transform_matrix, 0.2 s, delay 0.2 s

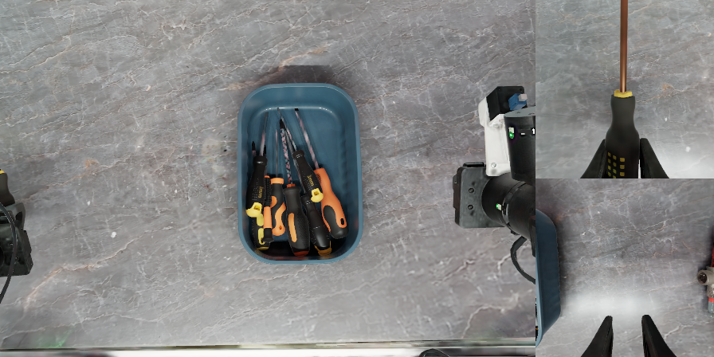R 256 -251 124, 33 6 -94, 3 -100 -5, 28. L 223 324 108, 58 9 -81, 8 -100 -6, 27. Camera 159 -1 777, 16 0 -99, -1 -100 0
right matrix: 0.944 0.029 0.328 0.256 0.011 -0.998 0.055 -0.251 0.329 -0.048 -0.943 0.124; gripper: 0.028
left matrix: 0.809 0.078 0.583 0.223 0.030 -0.995 0.091 0.324 0.587 -0.056 -0.808 0.108; gripper: 0.027

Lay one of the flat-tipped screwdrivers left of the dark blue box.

right matrix: 0.945 0.029 0.326 0.256 0.012 -0.998 0.055 -0.251 0.327 -0.048 -0.944 0.124
left matrix: 0.897 0.008 0.442 0.234 -0.004 -1.000 0.024 0.323 0.442 -0.023 -0.897 0.064; gripper: 0.000
